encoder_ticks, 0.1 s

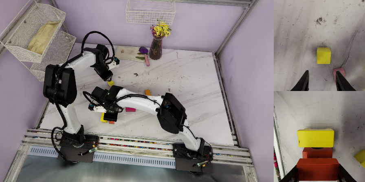R joints 70 128 108 -60 -4 -19, 144 148 67, 0 19 -98, 100 0 0, 59. L joints -11 109 84 -56 6 33, 380 210 80, 14 -14 -98, -69 -72 1, 37. Camera -129 -6 832, 50 3 -87, 9 -100 2
2842,3501,3280,1367,2005,1828,59,1925,3291,3000,1409,2116,2421,37

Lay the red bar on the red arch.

2844,3515,3267,1391,2003,1827,46,1925,3291,3000,1409,2116,2421,37
